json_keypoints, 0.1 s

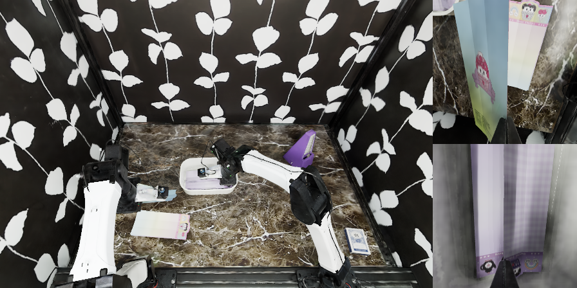R 371 44 60, 24 19 -95, 96 7 26, 0. L 193 327 201, 16 -5 -99, -98 -8 -15, 2. Camera -119 87 878, 64 -2 -77, -1 -100 2
{"right": {"points": [342.4, 21.6, 173.9, 361.8, 43.6, 57.1, 381.1, 45.0, 62.3]}, "left": {"points": [174.2, 332.9, 319.6, 182.0, 326.0, 199.5, 204.0, 327.8, 202.9]}}

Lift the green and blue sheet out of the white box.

{"right": {"points": [326.5, 22.1, 174.9, 355.7, 51.1, 61.8, 374.5, 51.9, 68.6]}, "left": {"points": [174.2, 332.9, 319.6, 183.1, 326.1, 199.7, 202.8, 327.7, 202.8]}}
